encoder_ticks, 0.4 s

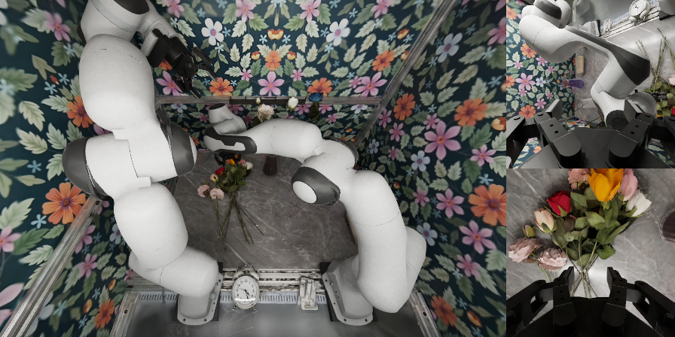R joints 44 44 2 -71 1 105 -13, 491 202 180, -15 -8 -98, 22 -97 4, 46. L joints -19 13 40 -67 -50 50 142, 492 240 604, -31 -64 -70, 0 74 -68, 85. Camera -91 84 916, 61 0 -79, 0 -100 0
2548,2543,2073,1239,2064,3244,1903,46,1836,2202,2506,1283,1474,2622,3658,85

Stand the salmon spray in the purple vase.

2546,2613,2084,1334,2093,3200,1879,46,1836,2202,2506,1283,1474,2622,3658,85
